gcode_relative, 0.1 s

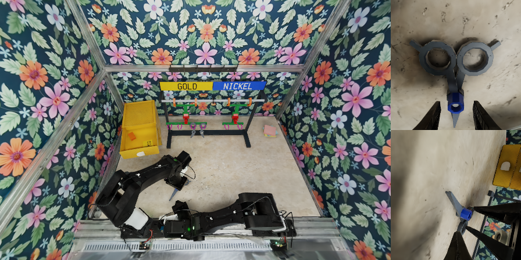R 105 148 49, 75 36 -56, 49 27 83, 0. L 194 156 41, 0 -2 -100, -49 -87 2, 37. Camera -117 68 886, 63 -1 -77, -1 -100 0

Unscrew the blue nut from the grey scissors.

T1 G91 G1 X-0.6 Y0.2 Z-0.2
T2 G91 G1 X-0.2 Y-0.4 Z-0.3 A-0.2 B-0.1 C-7.4 S37.5
